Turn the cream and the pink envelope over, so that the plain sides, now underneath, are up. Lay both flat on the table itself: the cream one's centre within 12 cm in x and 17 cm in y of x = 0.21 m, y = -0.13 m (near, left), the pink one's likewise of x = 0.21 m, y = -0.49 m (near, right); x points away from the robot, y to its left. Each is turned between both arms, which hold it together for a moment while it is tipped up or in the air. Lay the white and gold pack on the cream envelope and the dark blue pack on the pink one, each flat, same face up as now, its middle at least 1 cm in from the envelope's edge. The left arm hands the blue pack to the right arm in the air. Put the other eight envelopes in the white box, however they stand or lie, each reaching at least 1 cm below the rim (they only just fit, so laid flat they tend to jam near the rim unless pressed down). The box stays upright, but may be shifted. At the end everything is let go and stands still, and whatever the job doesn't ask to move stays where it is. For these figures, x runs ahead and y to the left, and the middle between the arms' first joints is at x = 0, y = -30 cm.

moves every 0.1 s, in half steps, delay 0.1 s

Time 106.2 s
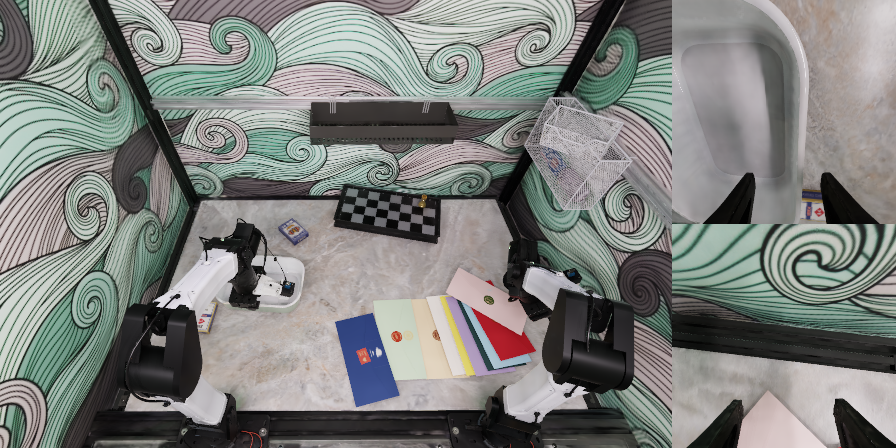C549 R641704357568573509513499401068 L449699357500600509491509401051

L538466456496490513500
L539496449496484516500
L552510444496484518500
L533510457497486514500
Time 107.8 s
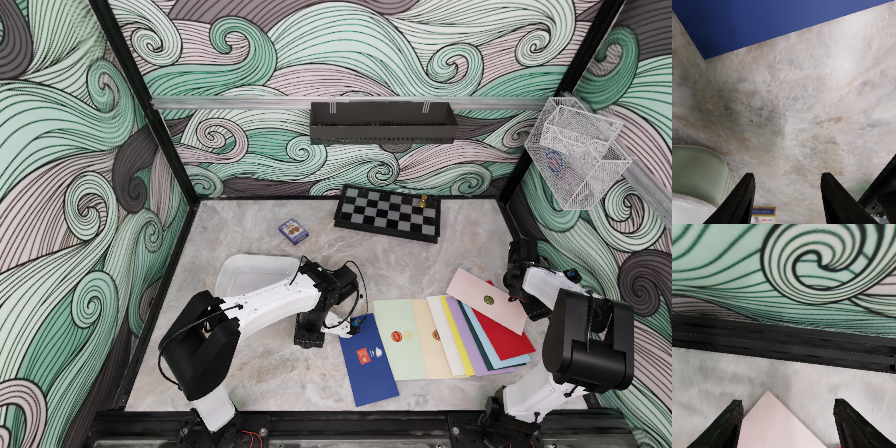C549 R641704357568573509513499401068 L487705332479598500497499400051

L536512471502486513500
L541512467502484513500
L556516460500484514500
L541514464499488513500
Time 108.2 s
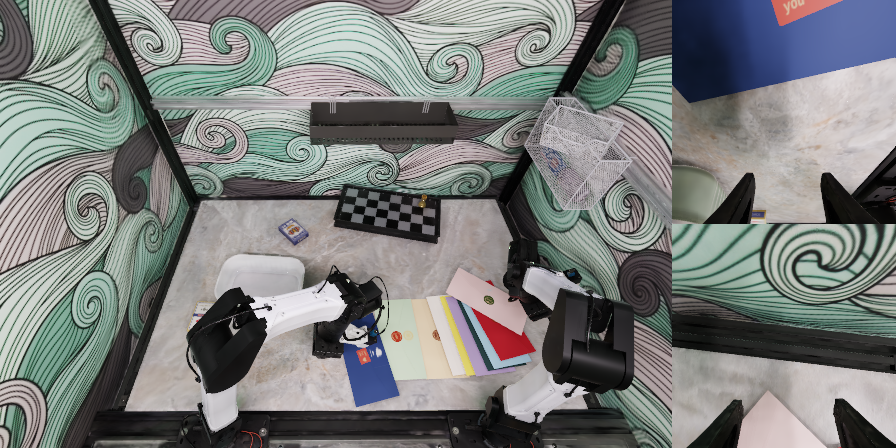C549 R641704357568573509513499401068 L494708328475597499500499400051

R501524499500506500500 L519526474500488511500
R504544499500512500500 L504534487502490507500
R504558499500516500500 L503542491503492506500
R506550497499514499500 L504538493504494504500
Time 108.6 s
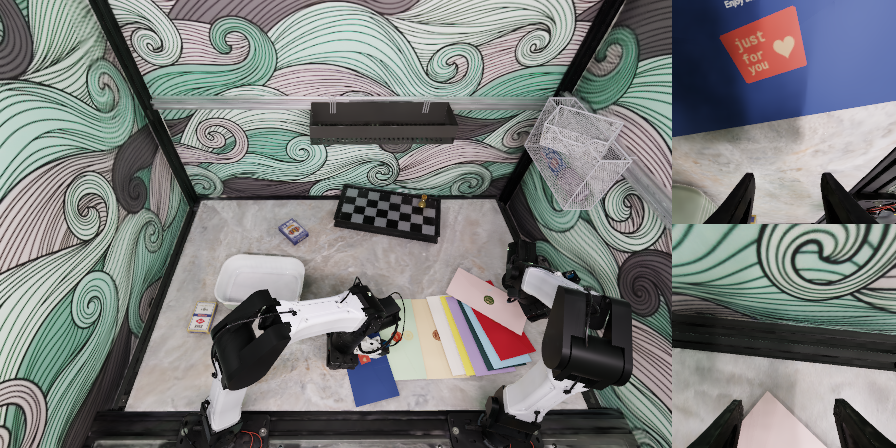C549 R641708357568573507511499401068 L499712324471596497503498400051

R507536498503512497500 L501530493503496503500
R507524501504510496500 L500522497
R508524500503510494500 L494518500
R508526497500510494500 L492516500503496506500
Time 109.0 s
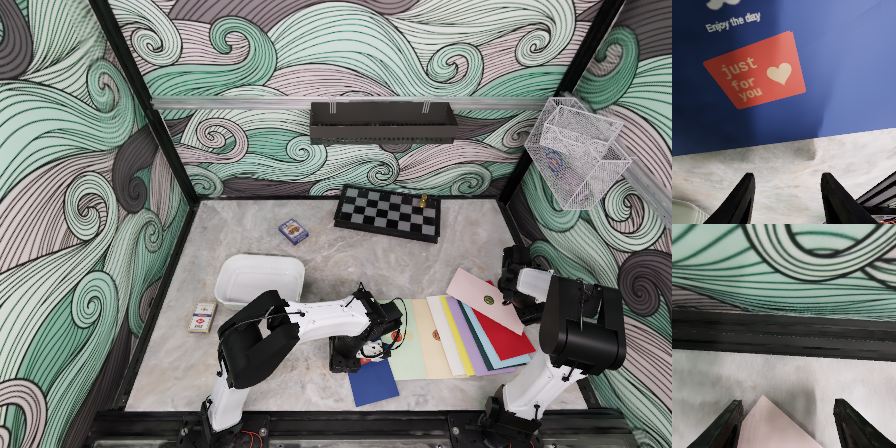C549 R641714357567574504507500400068 L501716323472596497503498400051

R508524497499508496500 L490516499503496506500
R507516496498508493500 L490514499503498506500
R507512496498506493500 L490516499
R508514494498506493500 L489520497503498506500
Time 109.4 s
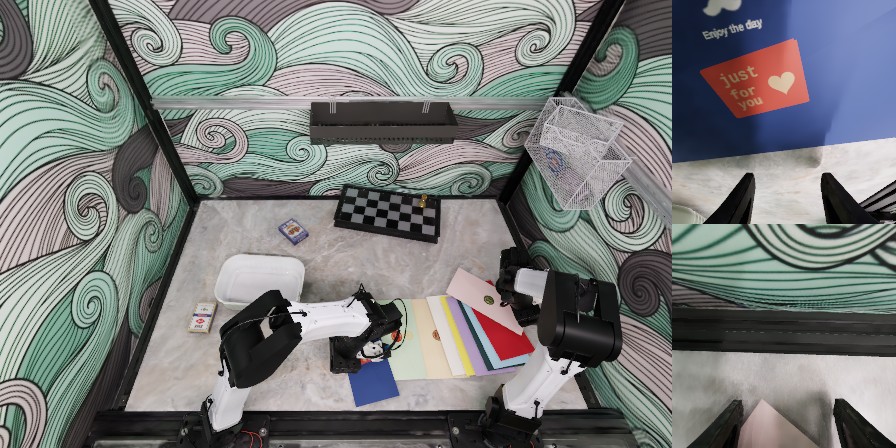C549 R641717357567574503504500400068 L501717323472596497504498400051

R508516494497504494500 L489524497503498506500
R507512493497504494500 L489518497503498506500
R507506493497504494500 L490512499
R507506493496502496500 L492508500
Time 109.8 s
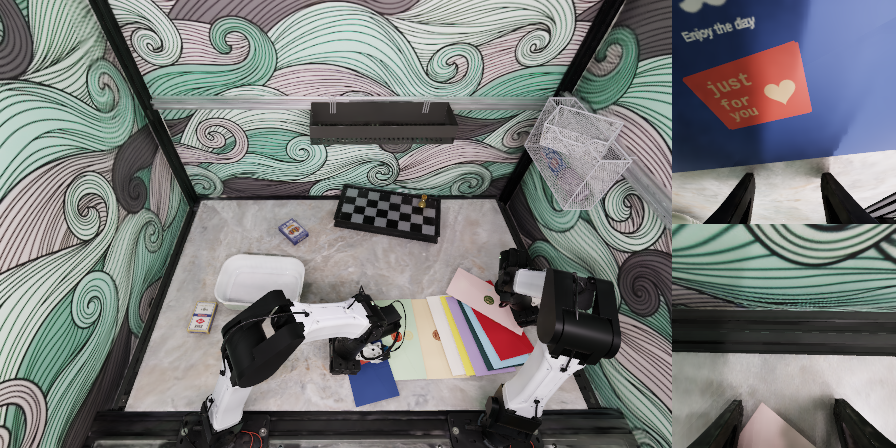C549 R641718358567574503504501400068 L501719323472596497504498400051

R506506491496502496500 L492508500
R504506493496502496500 L492508500
R504506493496502496500 L492508500
R501506493 L492508500
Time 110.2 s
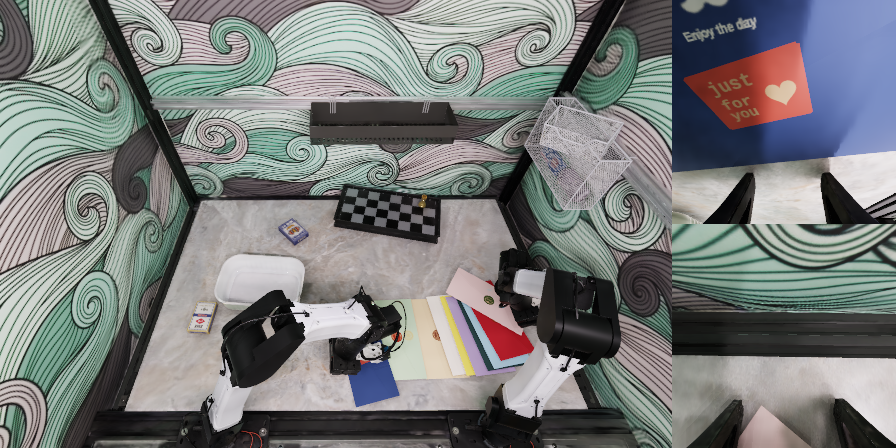C549 R642718357568573503503501400068 L501719323471596498505499400051

R500506494 L492506500
R497506494 L491506497
R497506494 L491508497
R496506496 L491508497
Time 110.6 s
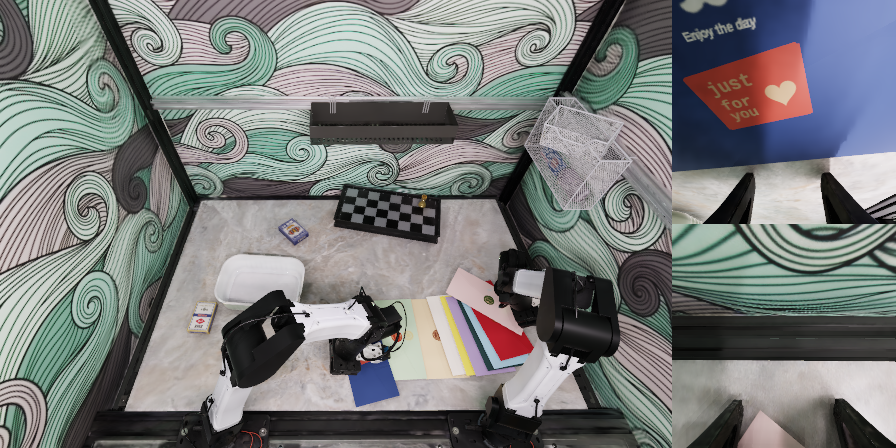C549 R642718357570572502502501400068 L501719323471596498505499400051

R496506496 L491508497
R496506496 L491508497
R496506499 L493506499
R496504499 L491508497
R496504499 L491508497
R496504499 L493506499
R497504497 L491508497
R497504497 L491508497
R497504497 L491508497
R497504497 L491508497
R497504497 L493506499
R497504497 L493508499
R497502497 L491502497
R497498497 L491498497
R479498493499498507500 L507498504
R460500489499496513500 L521498510
R445500482497496517500 L536498518
R432498481496494521500 L548498522
R426498481496492524500 L557498527
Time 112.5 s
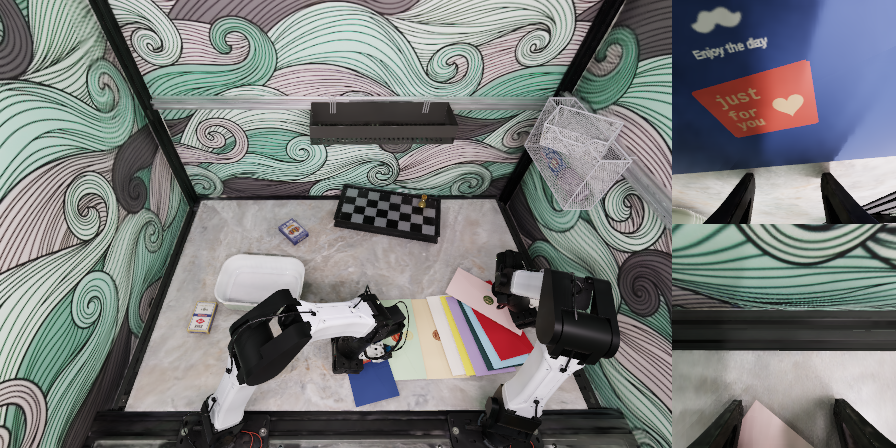C549 R638718356568573502502501400068 L503719324467595497505499400051

R426500481498492525500 L558498526
R426500481498492525500 L557498525
R426498481496492527500 L557498525
R423500481496492527500 L557498525
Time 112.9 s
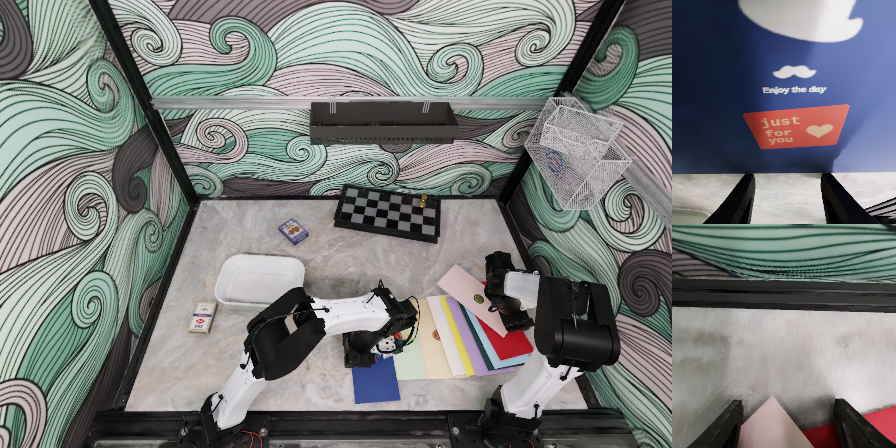C549 R629719354562579504505501400068 L510719328467595498505499400051

R423500481496492527500 L557498525
R422500480496490527500 L555498523
R422500480496490527500 L554498522
R422500480496492527500 L554498522
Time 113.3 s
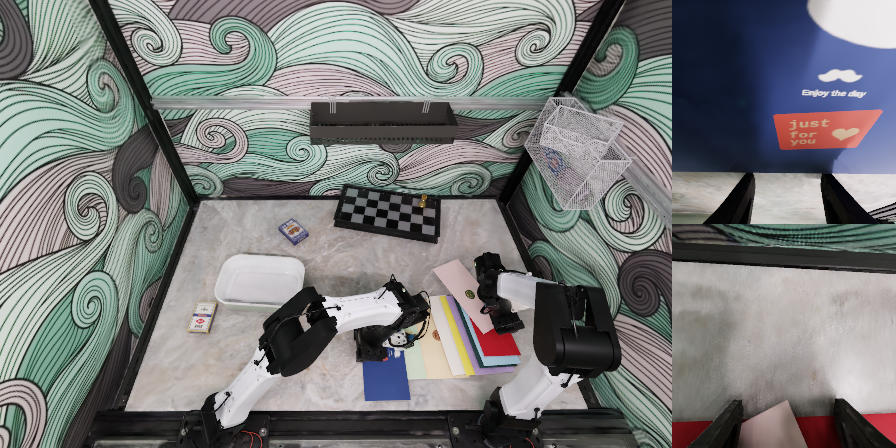C549 R620719352555584505509501400068 L518719331468595498505499400051

R422500480498492528500 L554498522
R440500484496494524500 L553498518
R459498488497496520500 L551498516
R477494492497498514500 L550498509498500493500
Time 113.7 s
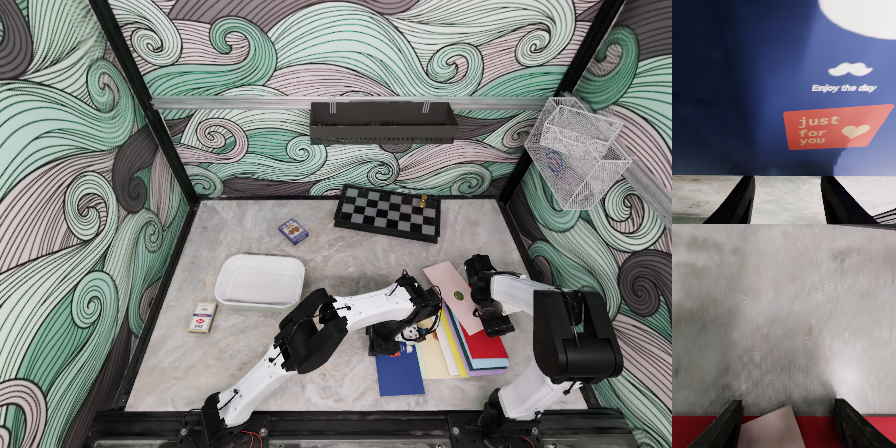C549 R613719350549587506511501401068 L525719335469595499505500400051

R486488495497496514500 L551498505497500492500
R500480497497496511500 L535498501498498493500
R517472500497496511500 L523498497
R510444501497496517486 L506496494
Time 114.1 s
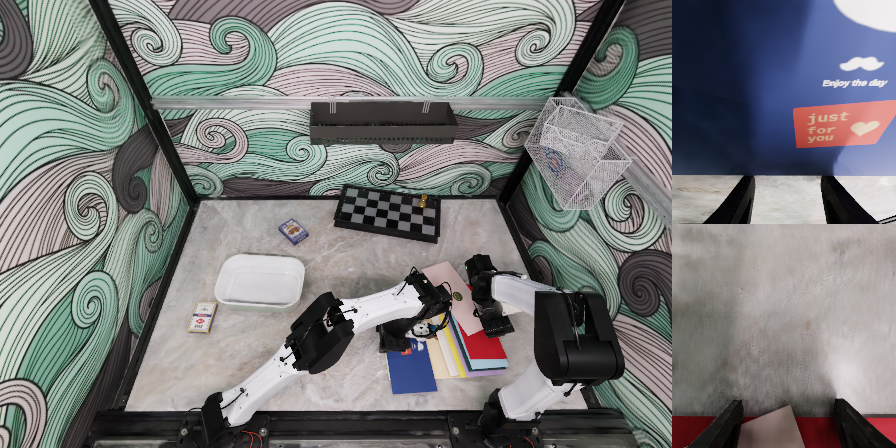C549 R612719350546589505511500401068 L531719336472596499504500400051

R501416501497496523486 L500492494
R490392510503496525492 L497490494
R472384515509498525486 L487484493
R455392503509498525486 L477478492
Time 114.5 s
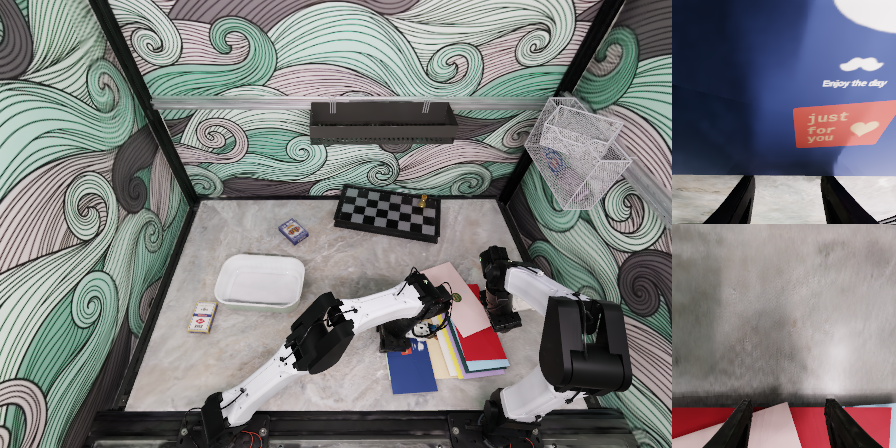C549 R612711348533594501510497401052 L531719336472596499505500400051

R443404492505500524492 L470474493
R432420487503502525486 L482470499503508491500
R419430488507504527486 L494468503510518481500
R416440488509504525493 L502464507514526477500
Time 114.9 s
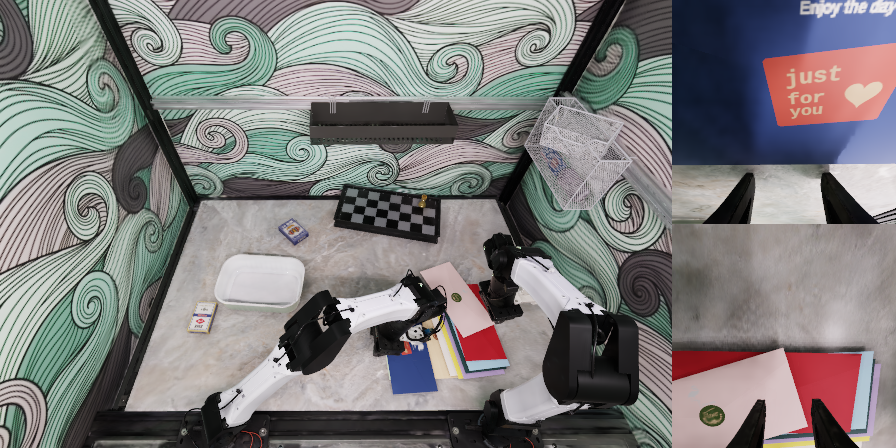C549 R601701346517598497511495401028 L526719334471596498503499400051

R414448488510506527486 L510460513518530473495
R412454493512508528486 L519458518522532469495
R412460496513510527492 L523454519525532469500
R411470497515510528486 L527450521525534469500
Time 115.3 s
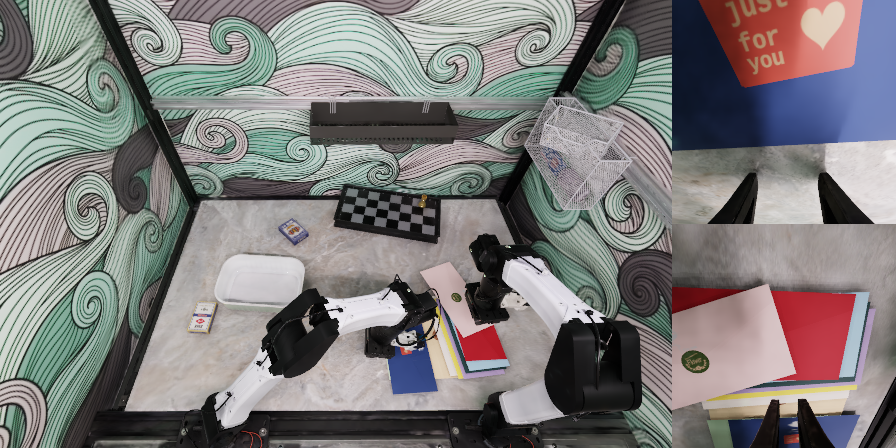C549 R587699341503600494511494401014 L523719333478597506491504401047

R411480497513510530486 L530450521526534467500
R414488494513510530500 L526452519525534469500
R418504501515510531500 L524452518525534469493
R418516510517510531500 L530450518526534467493
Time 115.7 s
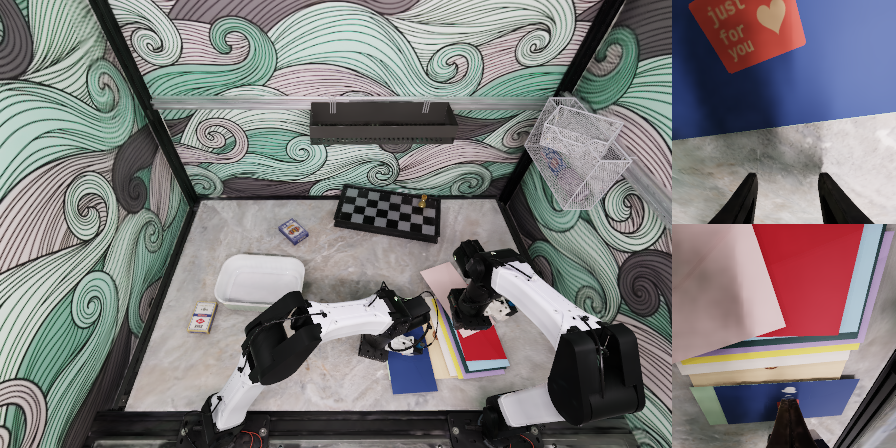C549 R574701336489599490509491401000 L523717333490598516477513404044

R422524517519510532500 L531450517526532467500
R434536525522508524500 L534450514526534467500
R447540535523506517500 L536450512526534467500
R458540540523504511500 L536452512525532469500
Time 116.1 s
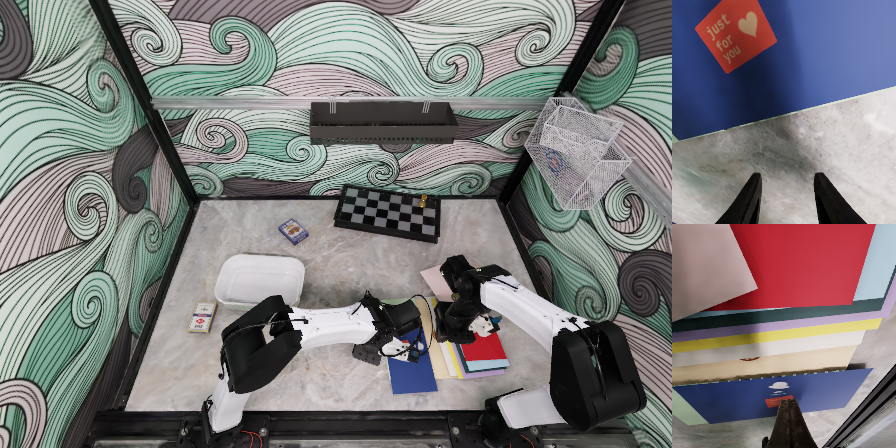C549 R566710332479597489507490401000 L522716332503597524465524409040

R470518546523504508500 L538450509528536466500
R479498547524504507500 L540450508532540461500
R484482545524502504500 L541450504532544459500
R488480538521500504500 L548446505535546456500
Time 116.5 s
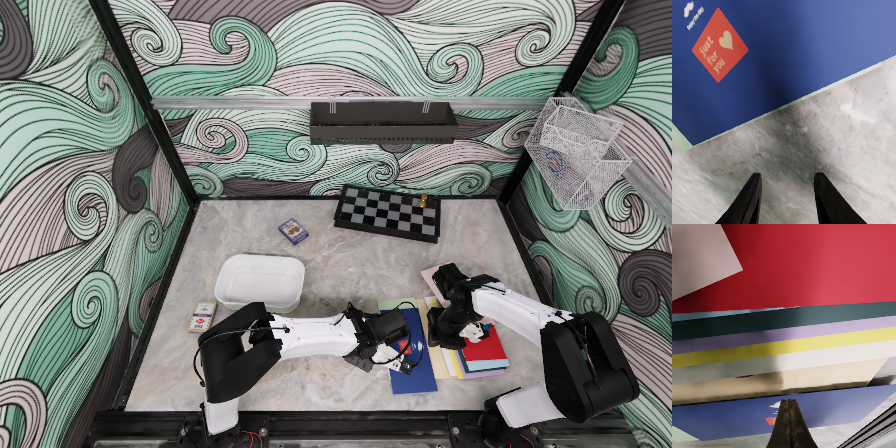C549 R563715333477597491505492400000 L521716330517594530453534419040

R489480534518500501500 L555444506535548453500
R493480533517500503500 L558442503535548453500
R493480530516500501500 L558440501535550453500
R495480526514500503500 L561438498535550450500
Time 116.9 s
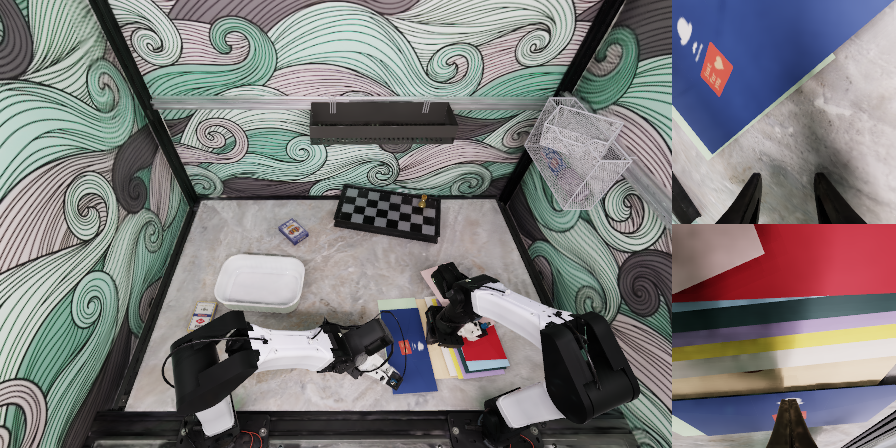C549 R562715335476597494505495400000 L522716329535587535442550435040

R496484521510500501500 L561436498535550450500
R499492513506500500500 L561432498535550447500
R501498504 L561430498535550447500
L557430496535550447500
